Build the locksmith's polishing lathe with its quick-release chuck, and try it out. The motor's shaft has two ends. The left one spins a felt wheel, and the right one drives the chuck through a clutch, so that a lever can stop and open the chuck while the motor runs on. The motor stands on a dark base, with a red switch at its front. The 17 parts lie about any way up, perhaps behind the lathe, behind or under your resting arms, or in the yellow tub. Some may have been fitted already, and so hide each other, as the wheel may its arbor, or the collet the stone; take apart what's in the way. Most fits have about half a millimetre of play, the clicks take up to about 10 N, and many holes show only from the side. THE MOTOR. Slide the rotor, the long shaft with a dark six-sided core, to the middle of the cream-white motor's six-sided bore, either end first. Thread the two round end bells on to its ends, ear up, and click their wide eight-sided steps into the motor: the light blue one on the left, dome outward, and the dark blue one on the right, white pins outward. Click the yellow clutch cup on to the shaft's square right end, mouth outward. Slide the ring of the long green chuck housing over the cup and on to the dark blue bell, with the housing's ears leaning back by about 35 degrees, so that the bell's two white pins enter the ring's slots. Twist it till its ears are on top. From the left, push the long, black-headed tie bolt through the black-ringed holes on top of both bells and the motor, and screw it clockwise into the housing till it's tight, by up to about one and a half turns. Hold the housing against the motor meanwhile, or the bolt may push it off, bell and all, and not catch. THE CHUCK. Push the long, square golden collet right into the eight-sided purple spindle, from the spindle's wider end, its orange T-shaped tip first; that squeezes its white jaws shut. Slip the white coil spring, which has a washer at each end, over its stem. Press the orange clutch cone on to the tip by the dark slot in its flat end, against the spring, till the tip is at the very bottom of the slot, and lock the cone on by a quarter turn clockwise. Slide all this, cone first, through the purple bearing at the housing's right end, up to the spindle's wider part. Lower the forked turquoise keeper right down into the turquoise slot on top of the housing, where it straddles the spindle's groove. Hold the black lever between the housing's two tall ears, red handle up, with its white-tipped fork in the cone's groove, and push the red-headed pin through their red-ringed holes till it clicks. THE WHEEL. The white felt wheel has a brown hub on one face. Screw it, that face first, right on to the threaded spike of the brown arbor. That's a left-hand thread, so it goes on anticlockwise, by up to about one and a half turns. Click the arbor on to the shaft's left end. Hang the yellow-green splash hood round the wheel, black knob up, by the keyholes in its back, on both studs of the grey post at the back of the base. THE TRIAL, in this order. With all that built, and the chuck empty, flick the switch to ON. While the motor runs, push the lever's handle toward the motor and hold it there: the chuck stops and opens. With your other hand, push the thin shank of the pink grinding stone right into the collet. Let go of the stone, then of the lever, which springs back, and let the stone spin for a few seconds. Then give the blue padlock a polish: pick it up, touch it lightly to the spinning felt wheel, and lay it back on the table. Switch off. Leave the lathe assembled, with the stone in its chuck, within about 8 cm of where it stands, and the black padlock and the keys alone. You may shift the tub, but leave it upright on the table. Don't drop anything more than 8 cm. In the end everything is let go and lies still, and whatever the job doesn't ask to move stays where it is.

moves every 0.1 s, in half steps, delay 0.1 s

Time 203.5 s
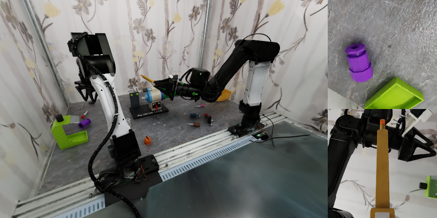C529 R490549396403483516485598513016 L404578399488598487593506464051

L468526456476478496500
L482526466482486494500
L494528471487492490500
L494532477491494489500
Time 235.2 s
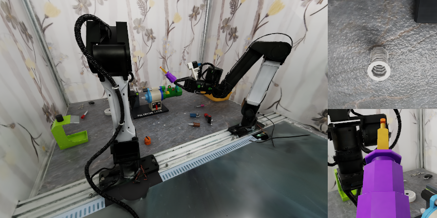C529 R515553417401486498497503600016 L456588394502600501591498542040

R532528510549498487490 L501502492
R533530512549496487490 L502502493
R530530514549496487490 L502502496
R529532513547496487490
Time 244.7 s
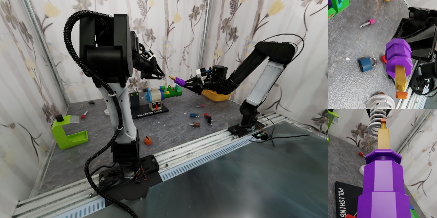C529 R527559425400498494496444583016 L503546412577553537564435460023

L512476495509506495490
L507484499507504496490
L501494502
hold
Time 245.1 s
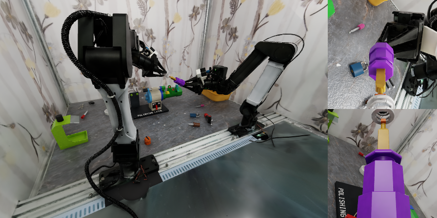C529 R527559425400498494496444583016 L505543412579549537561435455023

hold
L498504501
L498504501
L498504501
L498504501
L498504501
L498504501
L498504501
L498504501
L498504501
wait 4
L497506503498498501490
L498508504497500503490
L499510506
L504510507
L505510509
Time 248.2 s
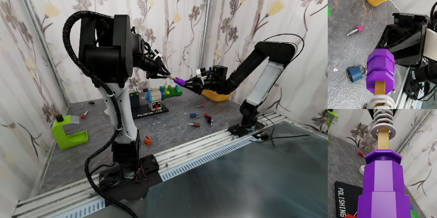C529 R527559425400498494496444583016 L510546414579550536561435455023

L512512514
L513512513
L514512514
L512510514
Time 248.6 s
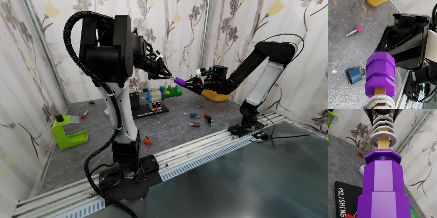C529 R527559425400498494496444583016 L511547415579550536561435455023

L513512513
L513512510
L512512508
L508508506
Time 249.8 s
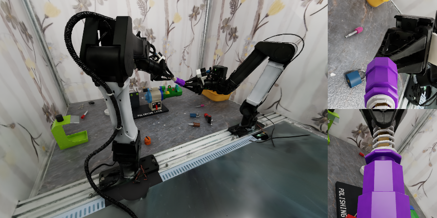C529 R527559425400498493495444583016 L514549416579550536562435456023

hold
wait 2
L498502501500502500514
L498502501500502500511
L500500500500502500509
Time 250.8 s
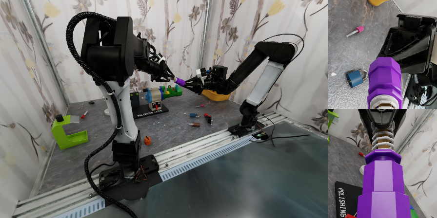C529 R527559425400498493496444583016 L514550417579550536562435456034

L452476467499502506500
L439468458501502507500
L444484440500510516500
R499496498 L456510422498518525500
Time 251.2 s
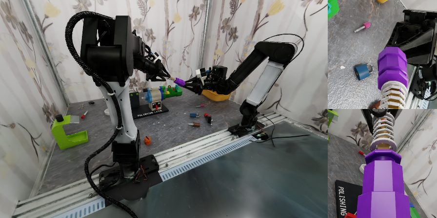C529 R527559425400499494496444583016 L506549414576554536565438456034

R499494498 L474520431496518524500
R499494498 L477534428496518529500
R500494500 L471540428495520535500
R500496500 L474530438497514528500
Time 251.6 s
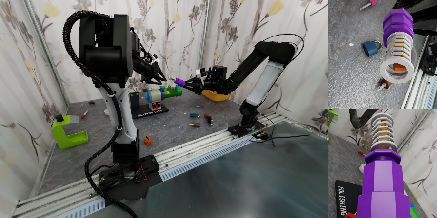C529 R527559425400499494496444583016 L502553405572564528567446450034

R500496500 L471542433494516531510
R499496498 L467552426494518536510
L473544437492514530507
L471548431491514533500
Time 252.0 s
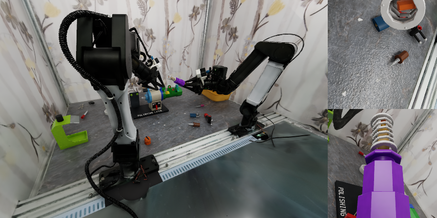C529 R527559425400499494496444583016 L498560397564574522570456444043

L468552428491518536500
L475544435492514530500
L472546432491516533500
L470550426491518536500
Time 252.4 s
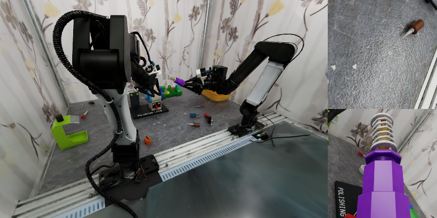C529 R527559425400498494496444583016 L494565391555582518572465440043

L473544437492514530500
L469546432491514533500
L465550430491516536500
L472544438492514530500
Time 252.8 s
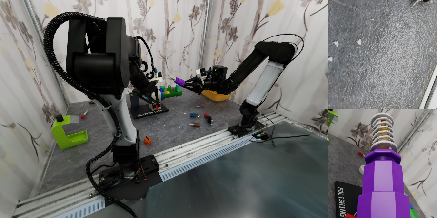C529 R527559425400498494496444583016 L490573382542590512570476433043

L468544433491514533500
L464550431491516536500
L470542439490512532500
L468540440490512532500
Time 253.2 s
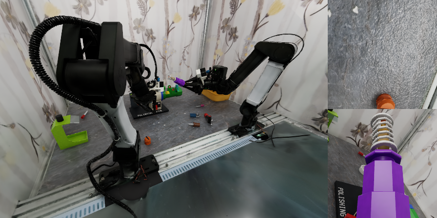C529 R527559425400498494496444583016 L486580373529595508567486427043

L467538444492512530500
L466542440490512532500
L473530455492508525500
L475524461492506522500
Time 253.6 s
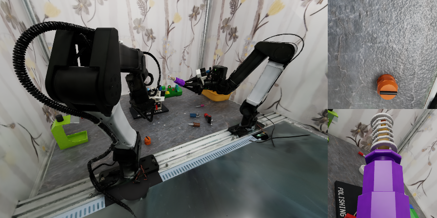C529 R527559425400498494496444583016 L483585367517598505563493422043

L476522462493504519500
L478524461493504519500
L481520464494504518500
L482518469493502516500
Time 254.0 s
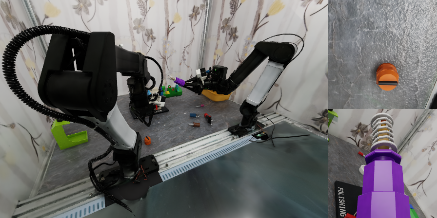C529 R527559425400498494496444583016 L481587364510599504560497420043

L480516470493500514500
L480518470493500514500
L482518469493500514500
L485514473495500512500
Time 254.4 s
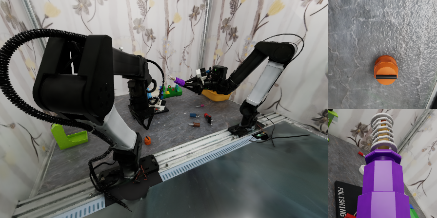C529 R527559425400498494496444583016 L480589362506600503558499419043

L488508479493498511500
L489506483494496508500
L489506483494496505500
L489506483494494505500
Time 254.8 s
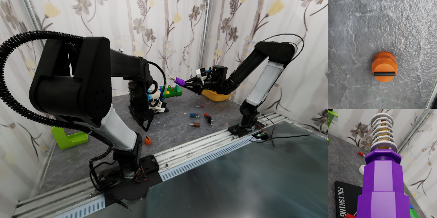C529 R527559425400498494496444583016 L479590361504600503557501418043

L489506483494496505500
L492504484494496505500
L493502485495496504500
L495502488
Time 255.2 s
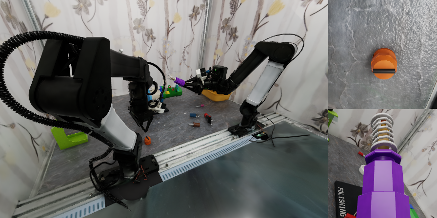C529 R527559425400498494496444583016 L478590360502600502558501418043

L496502493
hold
hold
hold
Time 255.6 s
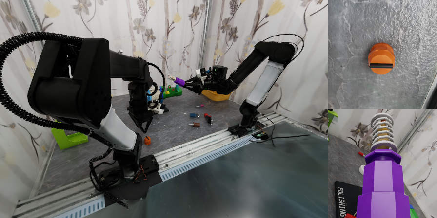C529 R527559425400498494496444583016 L478590359501600501558500419043

hold
L509528508
L517552514
L516548516
L520546527
L519540536510498497500
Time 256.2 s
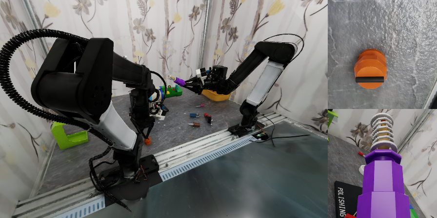C529 R527559425400498494496444583016 L479597358500600497558497419043

L521544532507500496500
L516534528507500496500
L515528527509500498500
L511524522509500498500
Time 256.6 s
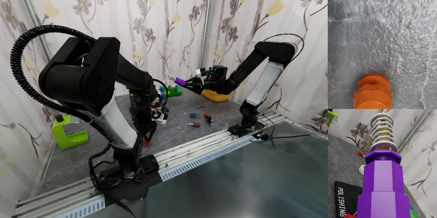C529 R527559425400498494496444583016 L481604360501600498558498419043

L507524518506500498500
L506520516506500498500
L506516516506500498500
L506516513
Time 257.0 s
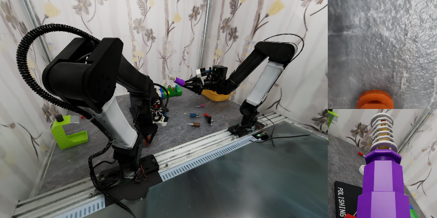C529 R527559425400498494496444583016 L481607360501600499558498419043

L505518512
L505518512
L505512512
L503506513
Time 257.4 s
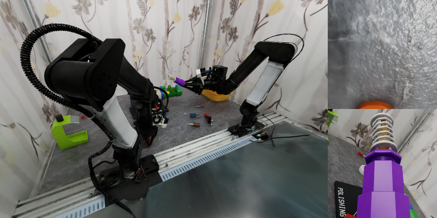C529 R527559425400498494496444583016 L481610361501600499558499419043

L503502513
L503502510
L504502507
L504502507
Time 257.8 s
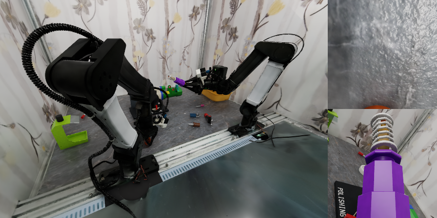C529 R527559425400498494496444583016 L482610361502600500558499419043

L502500506
L501500504
hold
hold
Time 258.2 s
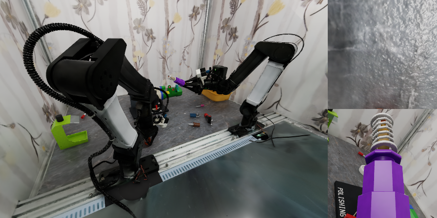C529 R527559425400498494496444583016 L482610362502600501558500419043

hold
hold
L500500500500500500460
L500500500500500500460
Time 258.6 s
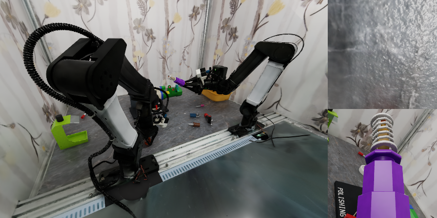C529 R527559425400498494496444583016 L482610362502600501558500419028

L500500500500500500473
L500500500500500500473
L500500500500500500473
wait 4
L503458510501496494490
L505418519500492487490
L515394540502486475490
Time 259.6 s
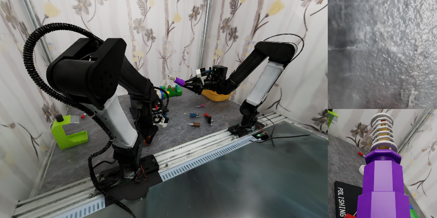C529 R527559425400498494496444583016 L482607364502600501560499420028

L524394548503482463490
L530410540498484457490
L536418537496486451490
L542416544497486450490
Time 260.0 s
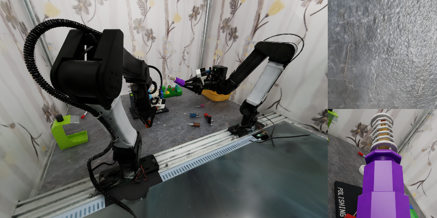C529 R527559425400498494496444583016 L484591374518598507569493428028

L544412549500484448490
L545408551502484446490
L545408551501482445490
L546406552501482445490
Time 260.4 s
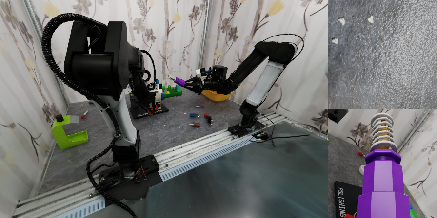C529 R527559425400498494496444583016 L488579384537592512573479435028

L548404554502480443490
L547402557502480443490
L546400558504480442490
L544398559504480442490
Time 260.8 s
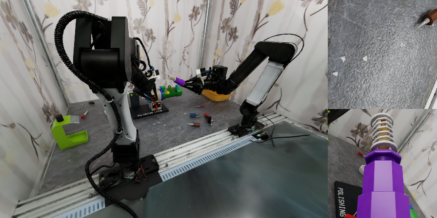C529 R527559425400498494496444583016 L493567394555582519574463444028

L543394561507478442490
L544390565508478441490
L542386569511478441490
L543408561509484451490
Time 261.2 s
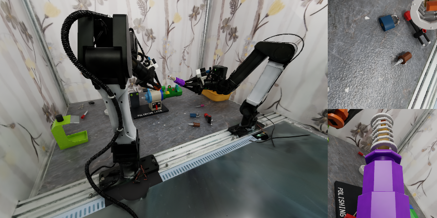C529 R527559425400498494496444583016 L498555403568568528571447454028

L539432550510490463490
L538450539510496471490
L537458532512500477490
L535464526510502481490
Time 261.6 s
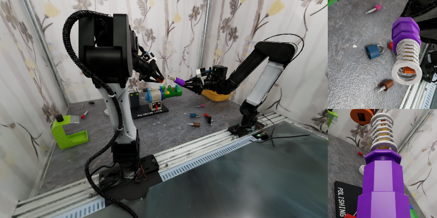C529 R527559425400498494496444583016 L501550409573560533568440459028

L531470521509502482490
L527474519509502482490
L525476518508504485490
L526476515508504485490
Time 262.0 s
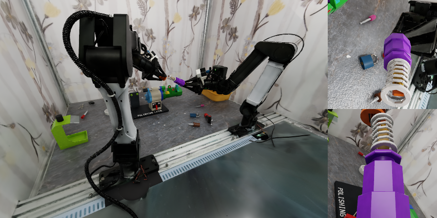C529 R527559425400498494496444583016 L504548412575556536566437460028

L523476512510506487490
L519478507509506489490
L514480504509506489490
L514480501508508491490
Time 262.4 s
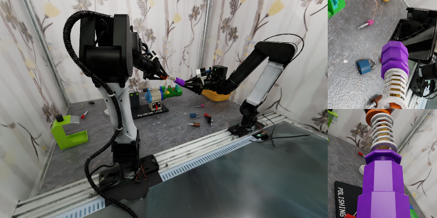C529 R527559425400498494496444583016 L505548414575554537566436461028

L514482501508508491490
L514480501509508492490
L511482501508506494490
L508486501506506495490
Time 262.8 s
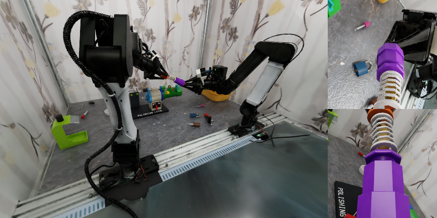C529 R527559425400498494496444583016 L506546414577552536563435458028

L504492499
L503496500
L498498501
hold
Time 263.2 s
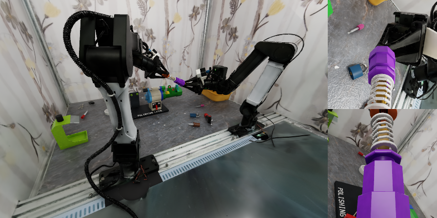C529 R527559425400498494496444583016 L507545414579550536561434456028

hold
hold
L498502504503498500490
L499502506506496501490
L502504506504496499490
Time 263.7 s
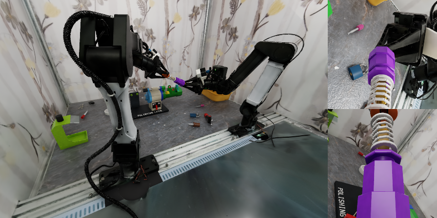C529 R527559425400498494496444583016 L507545414579549536561435455028

L504506502
L507502502
L507502502
L507502502
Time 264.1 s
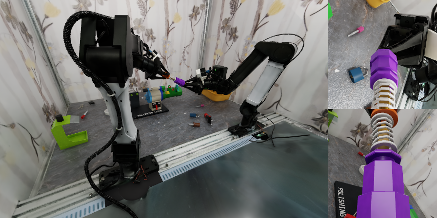C529 R527559425400498494496444583016 L508546415580548537560435454028

L505504503
L507506502
L507508502500494503490
L504508502498494504490
